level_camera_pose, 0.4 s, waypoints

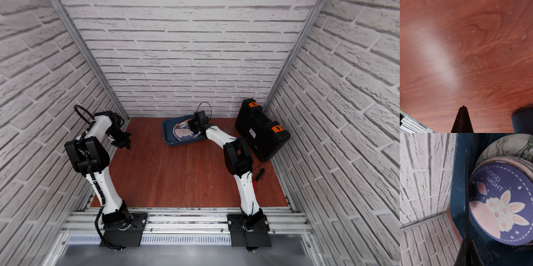R -64 664 606, -52 58 63, 36 82 -45, 2. L -446 694 433, 13 98 -12, 35 7 94, 0. Camera 804, 1 78 63, 100 -1 0
R484666401448558563536582455002 L388674358513598488535507594000

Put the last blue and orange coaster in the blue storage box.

R484668401448558562537581455000 L387667359511599495535501594000
